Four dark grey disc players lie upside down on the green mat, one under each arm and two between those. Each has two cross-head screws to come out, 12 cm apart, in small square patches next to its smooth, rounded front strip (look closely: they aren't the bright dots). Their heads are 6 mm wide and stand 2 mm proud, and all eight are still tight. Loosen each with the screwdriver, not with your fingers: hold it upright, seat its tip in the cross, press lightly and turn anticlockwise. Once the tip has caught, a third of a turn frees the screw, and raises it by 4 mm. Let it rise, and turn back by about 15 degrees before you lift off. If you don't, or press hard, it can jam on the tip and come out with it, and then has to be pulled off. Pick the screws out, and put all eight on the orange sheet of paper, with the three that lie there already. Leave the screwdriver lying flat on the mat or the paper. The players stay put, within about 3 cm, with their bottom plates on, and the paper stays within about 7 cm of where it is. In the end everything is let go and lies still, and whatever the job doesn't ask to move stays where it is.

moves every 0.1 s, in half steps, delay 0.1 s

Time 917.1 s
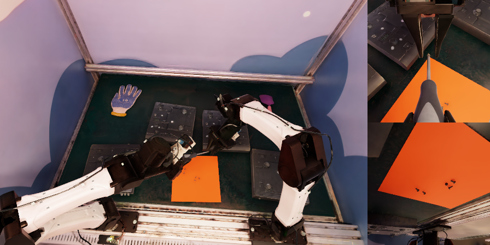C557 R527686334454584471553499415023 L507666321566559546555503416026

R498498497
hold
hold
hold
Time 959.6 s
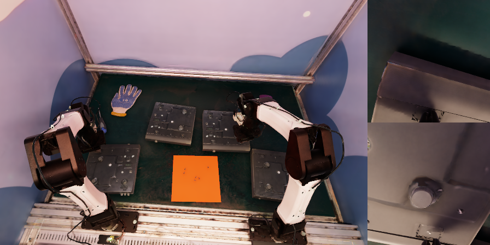C557 R567701354498600500598502522004 L410705344498600498595502532004

R446460459 L504512495
R443462458506496501496 L504512495
R441464450 L504512495
R443470448 L504512495
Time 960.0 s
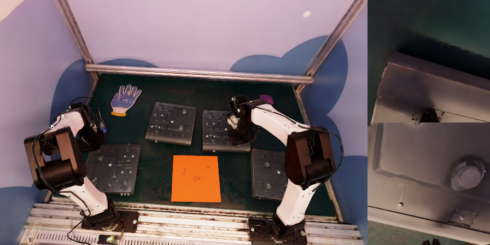C557 R559700348499600499597502525004 L410705344498600498595502532004

R439474446 L504514495
R430474445506502501496 L504508495
R430472448507504502496 L504504495
R434474450507506502496 L504500495
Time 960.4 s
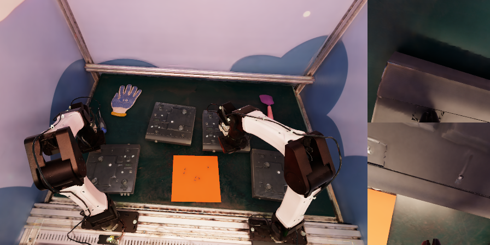C557 R550700340500600498596501527004 L410705344498600498595502532004

R434474450507506502496 L504492495
R431474450507506502496 L503484498
R434476450508506504496 L503478498
R441480457508506504496 L503462498497508500497
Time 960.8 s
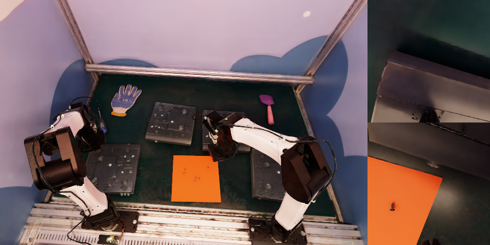C557 R537699330500600498596500528004 L410704344499600497595502532004

R452486464508506504496 L505450496499514498497
R465496477508506504496 L510450497500520500497
R473508485505504504496 L515456496501524502497
R485532494505502504496 L543464487503524500497
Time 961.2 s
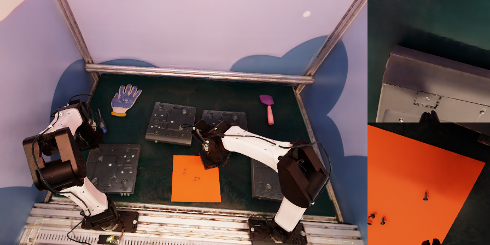C557 R531701324500600498596500528004 L410701344499600496596502527004

R488556501505502504496 L568470483503526500497
R491550502 L561476484503520500497
R488540504 L566486474499516498497
R485522509506500505496 L569492472497512500497
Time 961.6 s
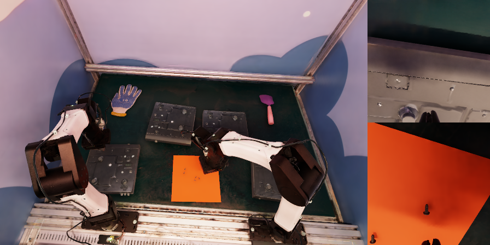C557 R532709323500600498596500527004 L419697342498600498599502514004

R486518508506500505496 L580494469497512500497
R490514503 L587492469500512500497
R493508500 L584490471500510500497
R493500500 L578492470500506500497
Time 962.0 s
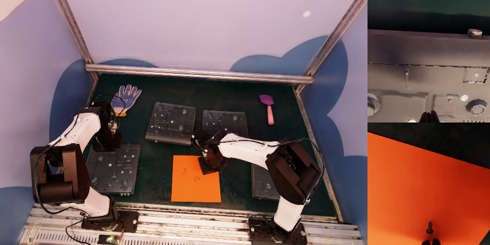C557 R531712324499600500596501527004 L433697338498600497600502502004

R493498500503498500516 L579494472500506500497
R494498499502498499516 L581494468500506500497
R496498498502498499513 L580494469500506500497
R497468500 L580494469500506500497
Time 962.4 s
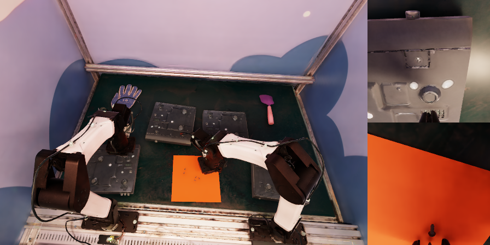C557 R530712324498600500596502527018 L445697335497600498600502495004

R498436501 L580494469500504500497
R500414503 L575494470500504500497
R502412506504508502500 L577494469500504500497
R511420501504514502500 L578494470500504500497
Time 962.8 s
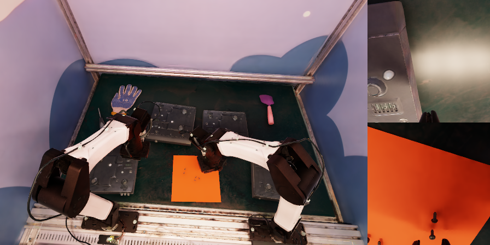C557 R529706324499600500596501527019 L460697331497600498599503485004

R517434499503516500500 L576494474500504500497
R527446502502518499500 L580494479500504500497
R530452507503520500500 L583494484500506500497
R534454512504522502500 L582494482500506500497
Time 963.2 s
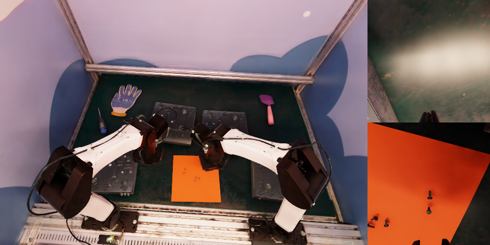C557 R532701323500600499598500521019 L473697326497600498597503478004

R555458513505522504500 L584494481500506500497
R575466513504522502500 L584494481500506500497
R587472509503520500500 L582494482500506500497
R592476508503518500500 L581496481500506500497
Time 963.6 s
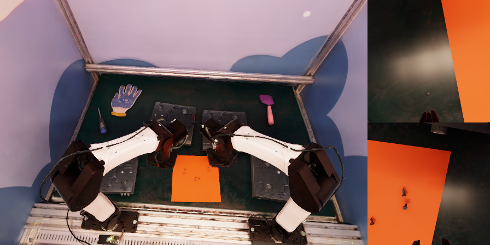C557 R539698325499600500600501510019 L484697323496600499596503471004

R590480506503514500500 L581496478500506500497
R590480506503514500500 L579496477500508500497
R592480508503512500500 L561500481500508500497
R592480508503512500500 L545504486498508501497
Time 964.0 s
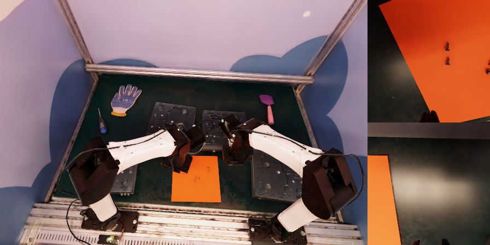C557 R554697327499600500600501497019 L498697320497600499593502464004

R589482505503510500500 L531508488500508503497
R591482503503510500500 L527512492500510503497
R591482503503510500500 L522518493500514500497
R590482502502510499500 L520520497502514499497
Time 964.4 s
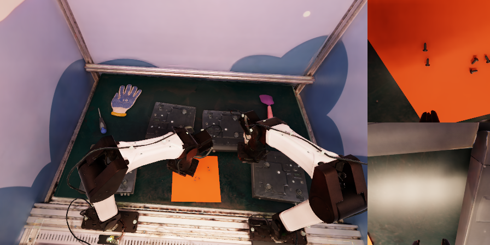C557 R570696330499600501599501485019 L502699318496600498591503459004

R590482502502508499500 L517534499502516499497
R588484500502508499500 L512552499500518500497
R588484500502508499500 L505564496501520502497
R588482500502508499500 L504558495501516502497
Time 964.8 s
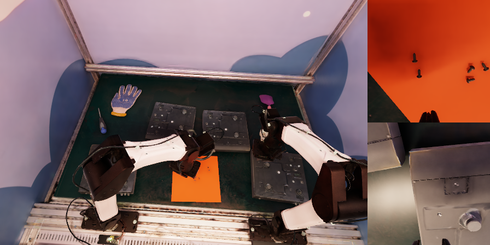C557 R584696331499600501597501476019 L504706318496600498588503453004

R587482501502508499500 L506542498502510499497
R586480504502508499500 L510532500502506499497
R587478511503508500500 L508522501
R589480515503510500500 L503516498
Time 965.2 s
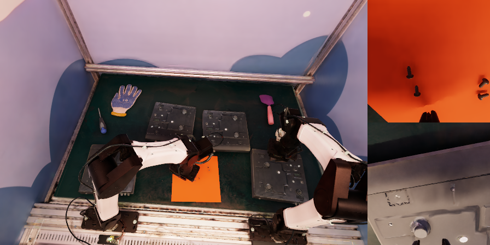C557 R597695331499600501595501468019 L504710318496600498587502450004

R587484514502510499500 L499510496
R587486511500510500500 L498508494500502503517
R587484511500508500500 L498508494500502503517
R587484511500510500500 L498508494500502503513
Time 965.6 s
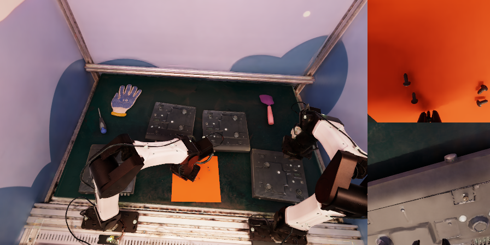C557 R613695334499600502591501458019 L504711318497600499586502450019

R556484507 L498478494
R527486502 L498446497
R506486498 L500420500
R504486499 L499410508
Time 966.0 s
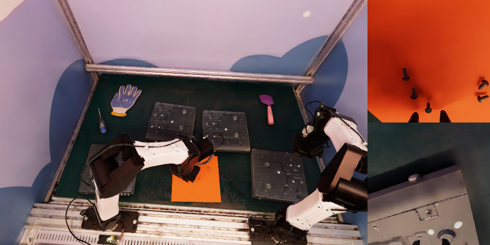C557 R620695334500600501589501455019 L504709317495600498586503449019

R503486500 L493412513503496498500
R504486502 L478430524502492499500
R504488502 L468444537502490499500
R503492500 L455456557502490499500
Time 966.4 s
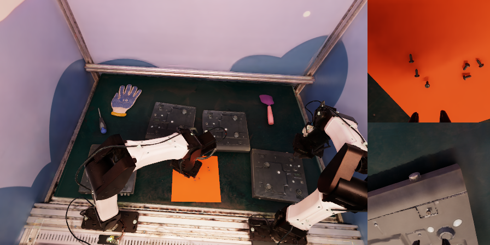C557 R620694335500600501590501456019 L504701319495600498587503450019

R500496500 L451460571503492498500
L453462577504496495500
L454462578504498495500
L454466578505500496500
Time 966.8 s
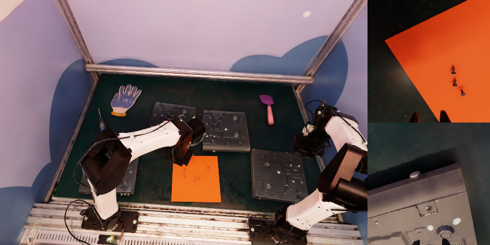C557 R620693335499600501590501456019 L495698331495600497590503456019

L453472577503500498500
L452478575
L450484576500500500500
L449486575500500500500
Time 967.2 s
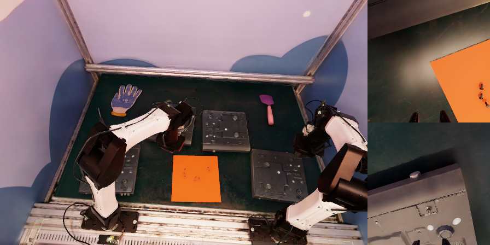C557 R620693335499600501590501456019 L488696344497600498591502458019

L450484576500498500500
L449484575
L454484571500500500500
L465486550
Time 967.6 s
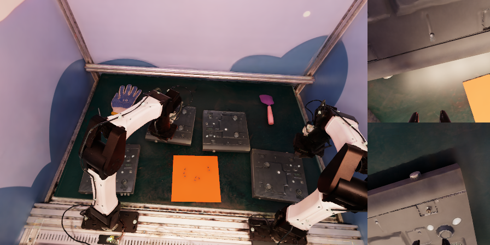C557 R620693335499600501590501456019 L480695356498600498592501461019

L470486540500500500500
L473486534
L474486535
L474486535
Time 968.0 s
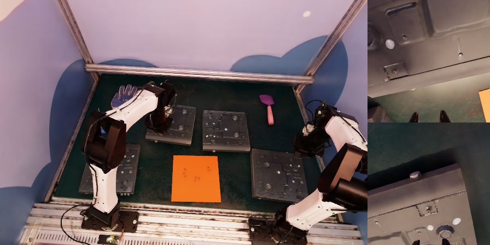C557 R620693335499600501590501456019 L476695362498600498592501461019

L478488530501498502500
L483488523
L483488521
L483488521
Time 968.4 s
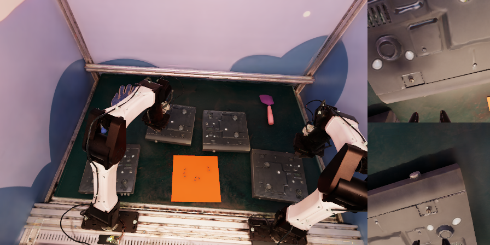C557 R620693335499600501590501456019 L474695365498600498592501461019

L481488522
L483488521
L487488515
L490488513
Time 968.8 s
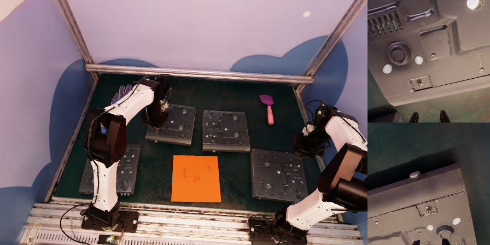C557 R620693335499600501590501456019 L473694367498600498592501461019

L492490509
L493490508
L493490508
L492490509
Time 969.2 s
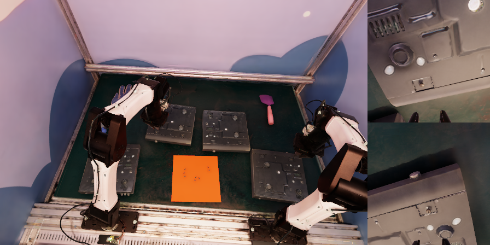C557 R620693335499600501590501456019 L473694368498600498592501461019

L493492508
L495494504
hold
hold
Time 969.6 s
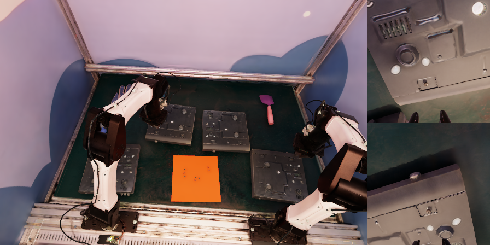C557 R620693335500600501590501456019 L472693369498600498592501462019

hold
hold
R500520500502500499505 L499522498
R500538500502500499505 L496540498
R498552497 L495554496
